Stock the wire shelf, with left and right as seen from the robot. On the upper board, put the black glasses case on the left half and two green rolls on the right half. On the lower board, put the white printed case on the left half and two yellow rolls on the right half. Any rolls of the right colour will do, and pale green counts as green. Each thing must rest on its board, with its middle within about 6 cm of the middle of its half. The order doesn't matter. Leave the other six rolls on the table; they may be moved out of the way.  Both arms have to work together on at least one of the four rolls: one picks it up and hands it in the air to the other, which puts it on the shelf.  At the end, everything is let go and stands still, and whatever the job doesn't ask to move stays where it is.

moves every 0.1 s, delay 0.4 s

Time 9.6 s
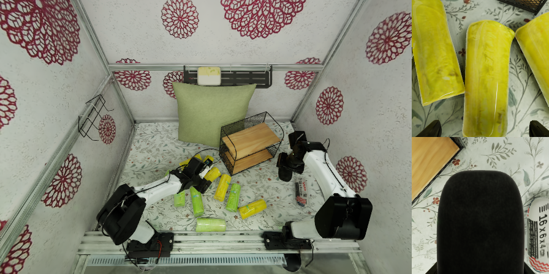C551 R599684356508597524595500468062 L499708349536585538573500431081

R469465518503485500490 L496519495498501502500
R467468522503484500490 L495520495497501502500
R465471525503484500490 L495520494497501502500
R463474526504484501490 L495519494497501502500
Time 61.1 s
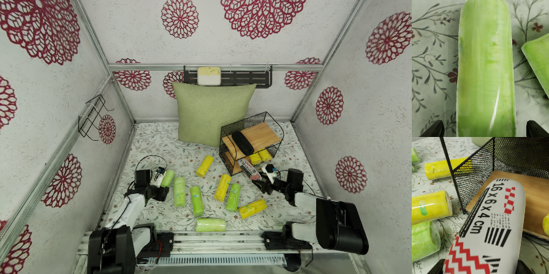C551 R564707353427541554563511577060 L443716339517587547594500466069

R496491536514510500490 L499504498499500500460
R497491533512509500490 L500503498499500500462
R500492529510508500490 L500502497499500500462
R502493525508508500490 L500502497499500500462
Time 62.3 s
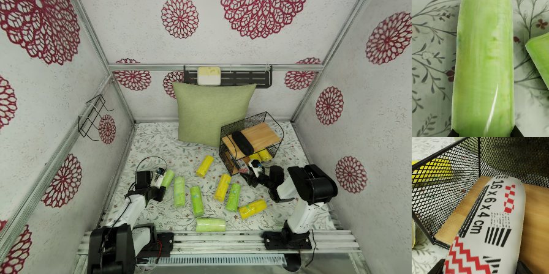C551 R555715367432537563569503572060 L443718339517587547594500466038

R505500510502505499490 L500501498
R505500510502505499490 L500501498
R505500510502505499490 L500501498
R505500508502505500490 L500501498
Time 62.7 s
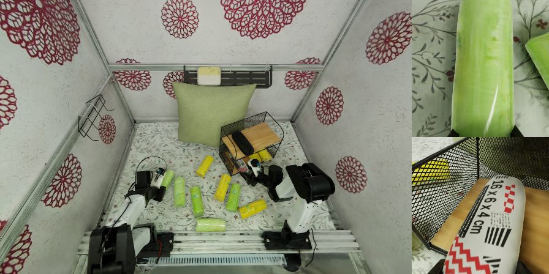C551 R555715367432537564569503572060 L443718339517587547594500466038

R505499506502504500490 L500501498
R503500504 L500501498
R503500502
hold
hold
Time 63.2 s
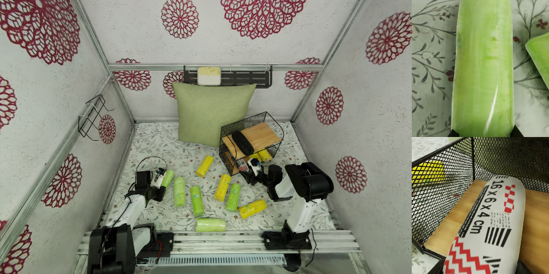C551 R555715369434536566571502570060 L443718339517587547594500467038

hold
hold
R500500499500499500521
R499500499500499500521
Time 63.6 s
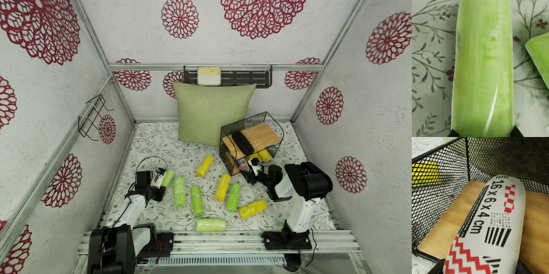C551 R556715370435535568573501569060 L443718339516587547594500467038

R499500498500499500519
R498499498
hold
hold
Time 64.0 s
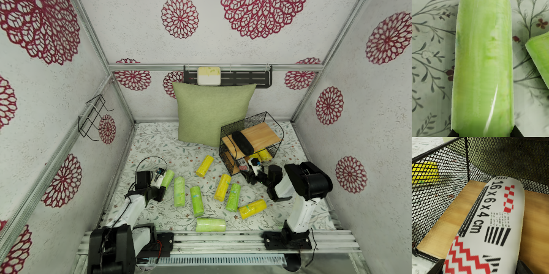C551 R556715370436536568573501568079 L443718339516587547594500467038

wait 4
L501493495498500500490
L501485491495501500490
L502470492496504499490
R500498500 L503458498498506499490
R500498501 L503460504501507499490
R500498501 L507453514506510498490
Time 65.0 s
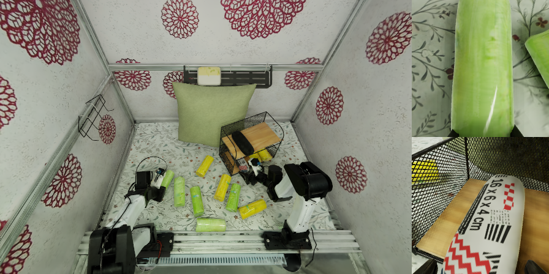C551 R556715370436536568573501569079 L443718337516588545594500467038

R500498501 L510449518509514497490
R500498501 L512446520510515497490
R500498501 L519446522512519496490
L526449520511523496490
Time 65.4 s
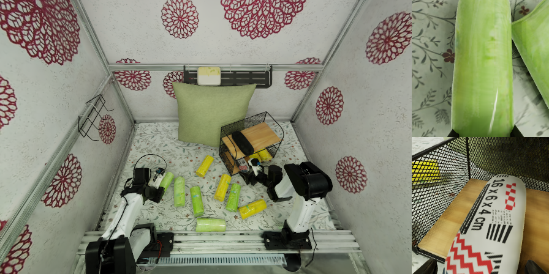C551 R556715370435536567572502569079 L444710333518592536593497463038

L534457516510526496490
L540462514509528496490
L542467512509528496490
L543469511508527496490
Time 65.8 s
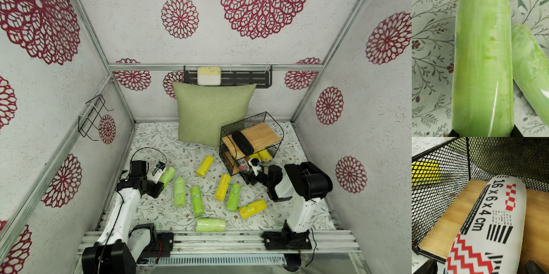C551 R556715370435536567572501569079 L447698336523590536587497451038

R502495492499498500500 L544470511508527496490
R504489484497496500500 L545470511508527495490
R507481475497493501500 L545470511508527495490
R508479470496492501500 L546470510508527494490
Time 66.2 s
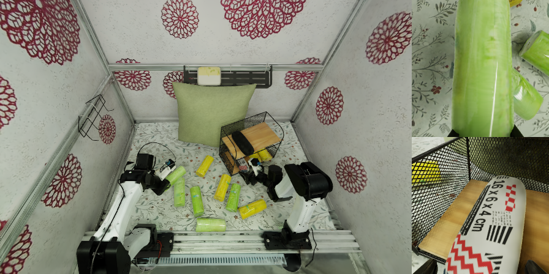C551 R556715370435536567572501569079 L458692335533590528571496430038

R506481466494489501500 L545470510508526494490
R503482463492486501500 L545471509508525493490
R500492468491487501500 L535475509507519493490
R493493467491485501500 L534476508507519493490
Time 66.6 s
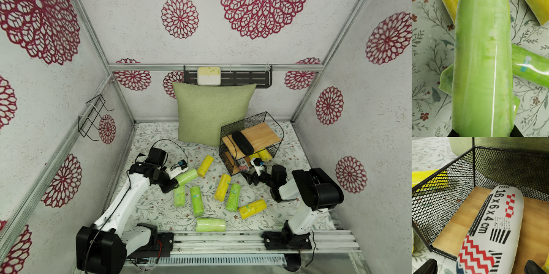C551 R558706366432533566570500572079 L470688335538591517550495414038

R487490467492483502500 L535476508506519493490
R486484470494484502500 L536475509506519492490
R482478472497484502506 L538475509506519491490
R478479471496483502506 L537476508506519491490
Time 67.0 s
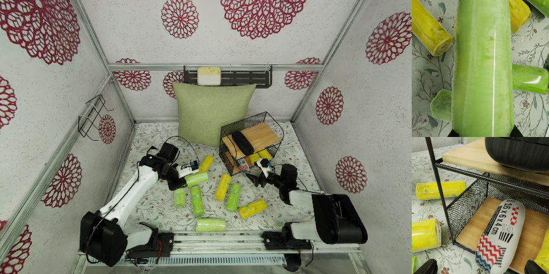C551 R559698357425533558561500579079 L479686334541591509532495405038

R476480471496483503500 L538476507506519492490
R474478470496482503508 L538485507506518492490
R474477470497482503508 L536495506505517492490
R475477472497483503500 L534501506504515491490
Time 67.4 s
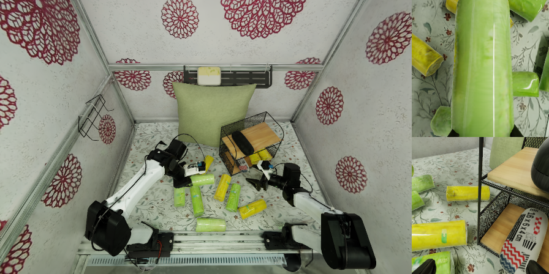C551 R555690349417532546549500587085 L486683334541591502515495401038

R471478475498484503500 L528496509505511491490
R466480478498485502500 L523490511506507490490
R465482481498486502500 L519486512506505489490
R462486490499490502500 L517485511506504490490
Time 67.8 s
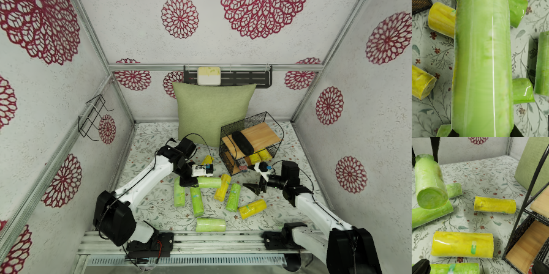C551 R547682341409529531532500595092 L493685333540592494500493400038

R462492499499494502500 L517486511506504490490
R463497506499497502500 L517486511505504490490
R471495511500500502500 L515486510505503491490
R478496512502501502500 L511489508504502493490
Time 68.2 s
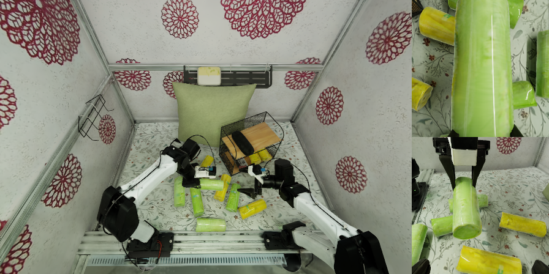C551 R536676333405527514514499599092 L495686333540591493497494400038

R482498512502502502500 L507494504502501496490
R485502510501501501500 L503498502
R487504509
R489503508
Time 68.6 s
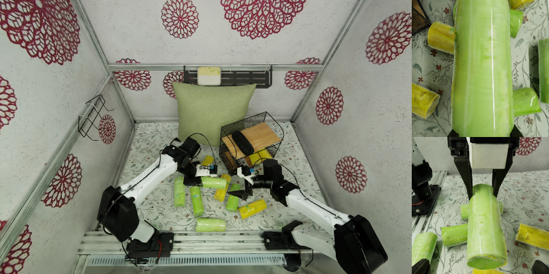C551 R526678331404527507508502600092 L498683335546588495493498400038

R489503507
R490504506500501501500
R491506505
R492507505
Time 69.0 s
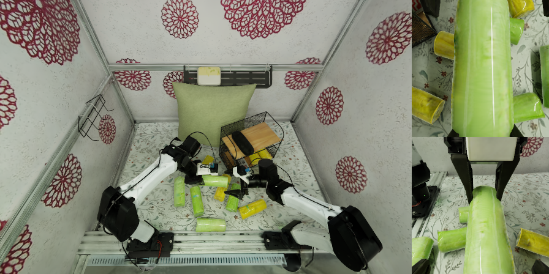C551 R522679332404526506507501600092 L499682336548588496493499400038

R494505504499501500483
R496505504499501499483
R497504503498501499490
R497504503
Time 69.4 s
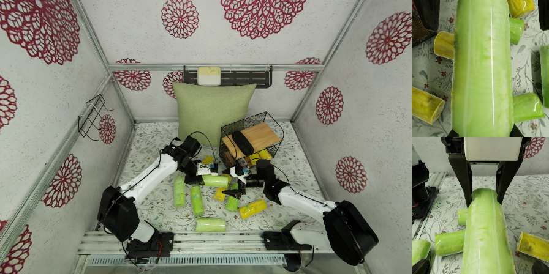C551 R520680333403525506506500600092 L499683336548588496493499400039

R497504503
R497504503
R498503503499501499488
R498500503500501500488
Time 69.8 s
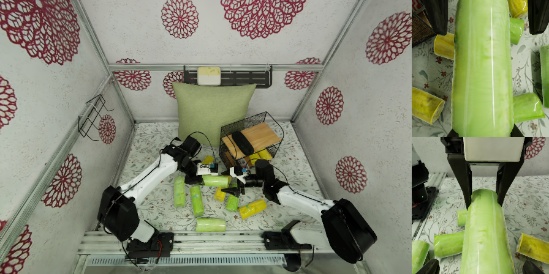C551 R520680333403525506506500600075 L499683336548588496493499400039

R499498503500501500493
R499497502
R499497501
hold
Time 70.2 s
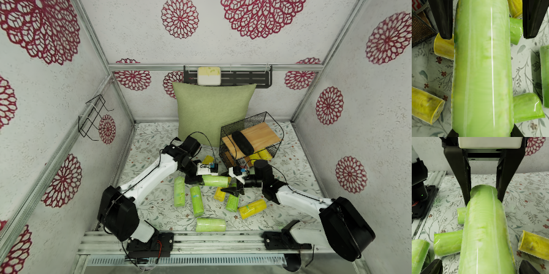C551 R519682333404527506507502600064 L499683336548588496493499400039

R500500500500500500460
R500500500500500500460
R500500500500500500460
R500500500500500500463
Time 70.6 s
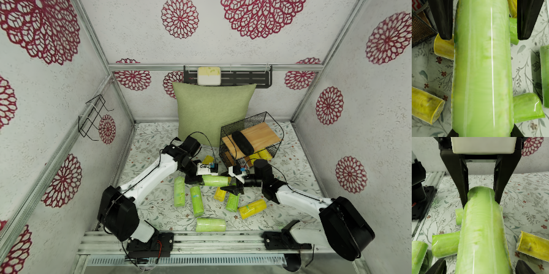C551 R519681334404527507507502600063 L499683336548588496493499400039

R501500500500500500463
R500500500500500500463
R500500500
R501500500
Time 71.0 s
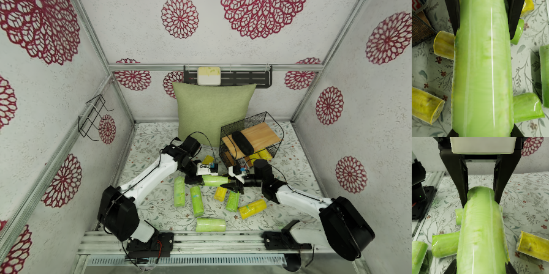C551 R519681334404527507508502600038 L499683335548588495493499400039

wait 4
L499500500500500500540
L499500500500500500540
L499500500500500500540
L500500499500500500516
L500500499500500500511
L500500499500500500505
hold
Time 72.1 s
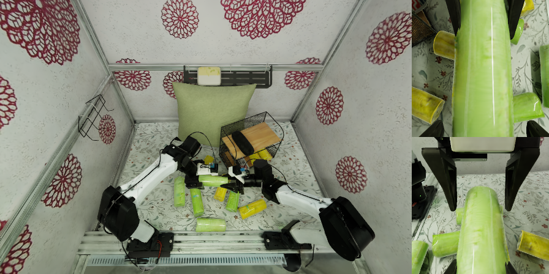C551 R519682334404527507507502600038 L499683335548588495493499400081

hold
hold
hold
hold
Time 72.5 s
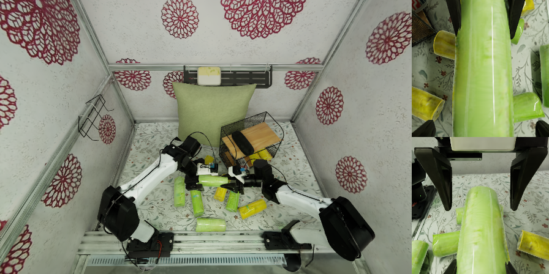C551 R519682334404527507507502600039 L499683335548588496493499400092

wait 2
L485500499500503501500
L471500498500506501500
L459502503500507501500
L456502506500507500500
L463502504500508500500
L475504513499509500500
L485505523498510500500
L491507534498509500500
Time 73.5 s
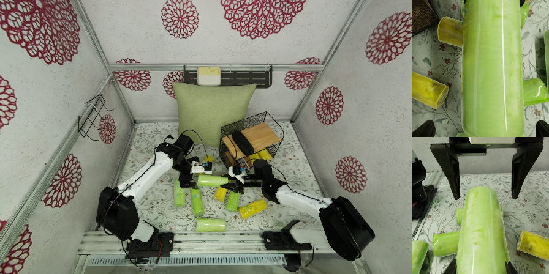C551 R519682334404527507507502600039 L488683339546589497493500400092

L494509537498508500500
L497509536498507500500
L498509535498507500500
R503492500499501500490 L498511536498506501500
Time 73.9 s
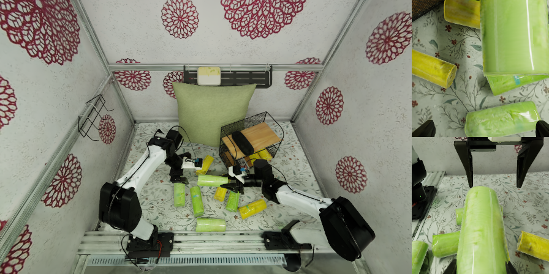C551 R519681334404527507507502600039 L481684348544590495488501401092

R506484501498502500490 L498513536498506501500
R506482501497502500490 L497512529497505502500
R510474507496504500490 L496510515497504502500
R513470509495505500490 L495507501496503501500
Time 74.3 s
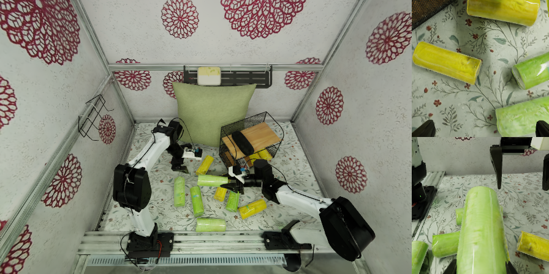C551 R519681334404527507507502600039 L481686362543590494483502402092

R513473509494505500490 L495504494496502501500
R517473510495506501490 L495504495496501501500
R520476512495508501490 L495504496497501501500
R524475516495510502490 L496504496497501500500
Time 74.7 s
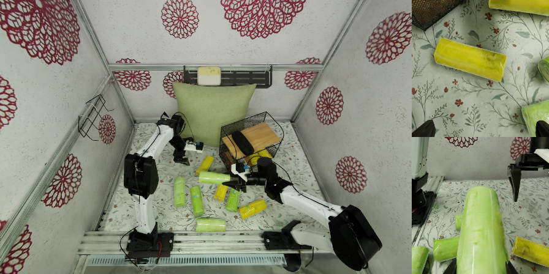C551 R522672335404524511511500599039 L482689370542590493480502402092

R525471517496511503490 L496504497
R526469517497511504490 L498504498
R526470517497510503490 L499503499
R527471518497511503490 L501502499
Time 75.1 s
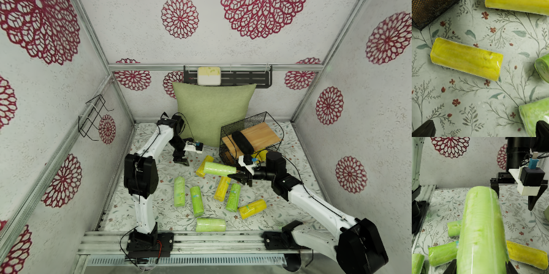C551 R528663340404521519519500598039 L481689370542591492479501402092

R527472520498511503490
R527474520498512503490
R529478522498513503490
R531481524498514503490
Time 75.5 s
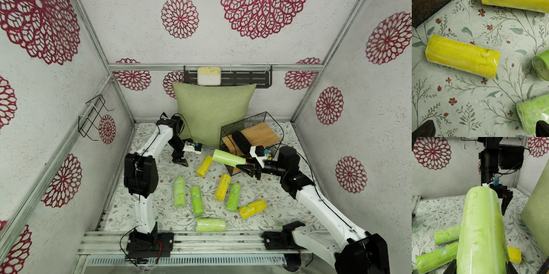C551 R537652346406516531532499595039 L480690369541591490478499402092

R532483526499515502490
R533490528498516501490
R534496532498517500490
R533502534497518500490
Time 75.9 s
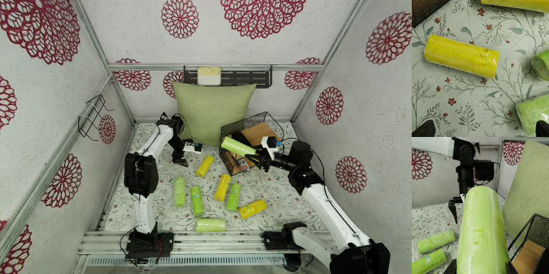C551 R547644353411513545545498589039 L480690369541591490478499402092

R534509536497519499490
R535510536498520498490
R534510533499519498490
R535513534499520498490
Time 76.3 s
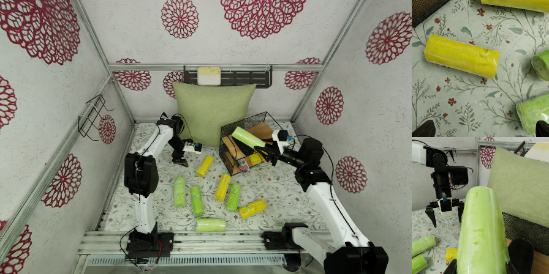C551 R557642360419512557558499582039 L480690369541591490478499402092

R536517534498521497490
R533518531498520498490
R534524531496521498490
R534528532496521498490
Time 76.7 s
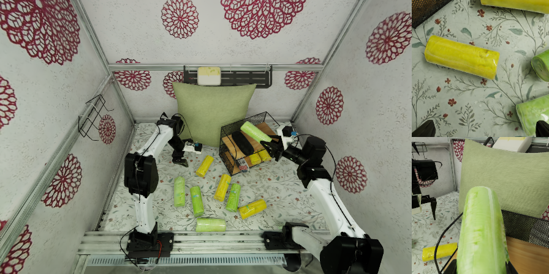C551 R566645369430514570571499571039 L480690369542590490478499402092

R533527530496520498490
R533531531496520498490
R532532531496520498490
R531531530497520498490
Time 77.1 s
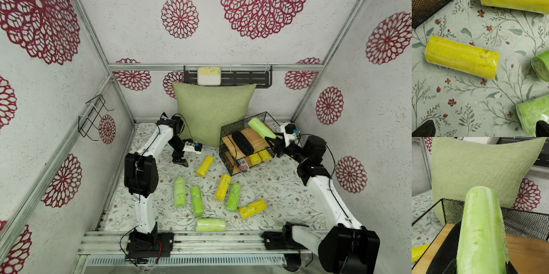C551 R575649377443517580581498558039 L480690369542590490478499402092

R528532528497518498490
R524529524498516499490
R519525520499513499490
R516520516500511499490
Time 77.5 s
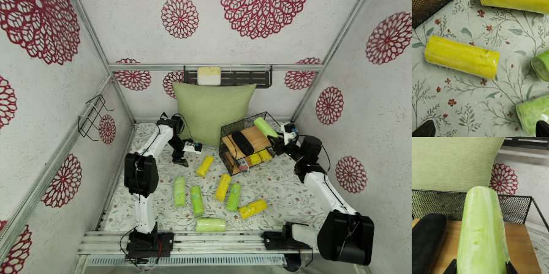C551 R582659385457522588590498545039 L480690369542590490478499402092

R513516512500509499490
R510514510500507500490
R507515508499506500490
R506516507498505500490
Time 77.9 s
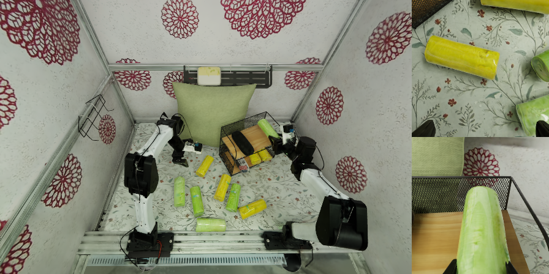C551 R587667391467525591594498534039 L480690369542590490478499402092

R505516506498504500490
R504516506498504500490
R504517506498504500490
R503515505498504500490
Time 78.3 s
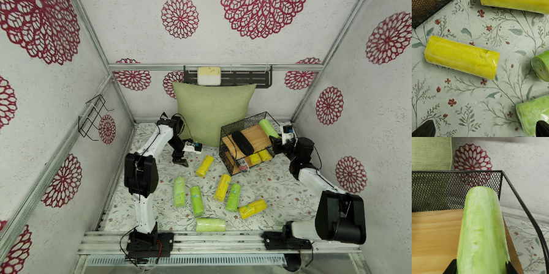C551 R589669392471525592595497531039 L480690369542590490478499402092

R502512504498503501490
R502509503499503501490
R502508503
R502509503
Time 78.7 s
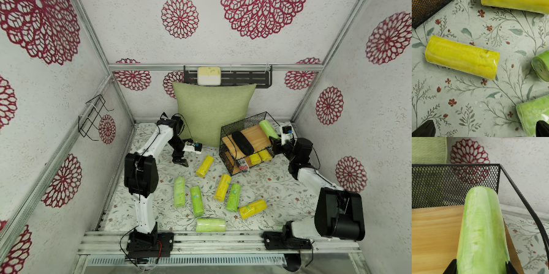C551 R590672393472526592596497529039 L480690369542590490478499402092

R502510503498502500490
R501509502
R501505501
R501502500
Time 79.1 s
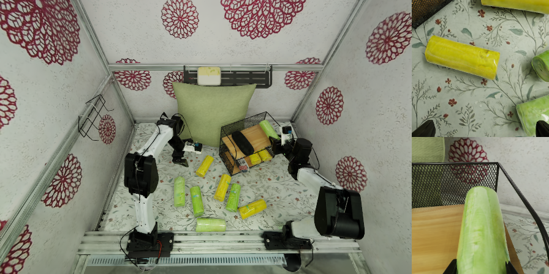C551 R590672394473526593596498529039 L480690369542590490478499402092

R501503500
R501503500
R500503500
R500502499
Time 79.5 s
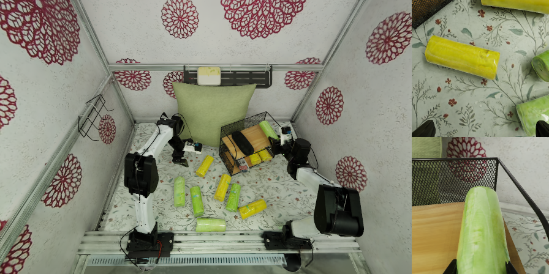C551 R590674394474526593596498528039 L480690369542590490478499402092

R500502499
R500502499
hold
R500502499
hold
R500502499499500500524
R500501499499500500524
R500501500499500500521
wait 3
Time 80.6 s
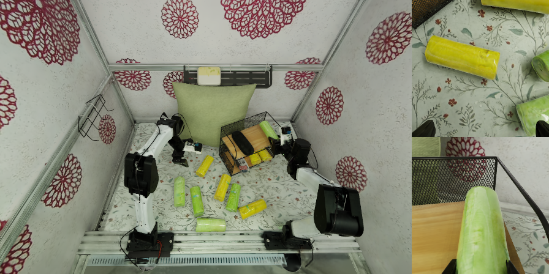C551 R590674394474527593596498527060 L480690369542590490478499402092

hold
hold
hold
R500498500
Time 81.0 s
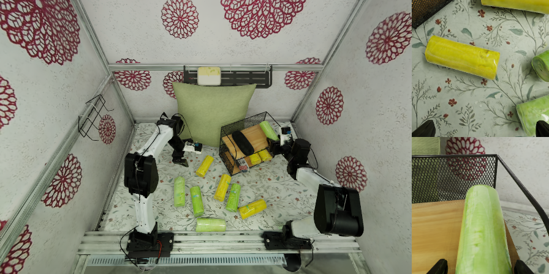C551 R590675394474528593596498527061 L480690369542590490478499402092

R500494496499500500500
R501490491496500500500
R501481486495501499500
R501471484496501498500
R499465479496502498500
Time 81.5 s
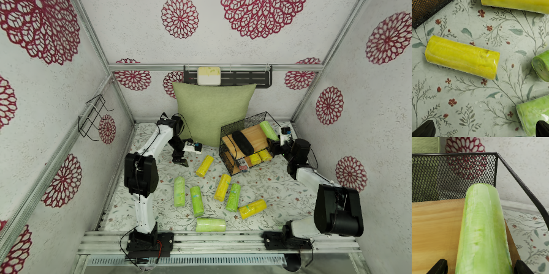C551 R590675394474529592596499527061 L480690369542590490478499402092

R497467474493503497500
R489475468491503497500
R482481465490503497500
R482489466490503497500
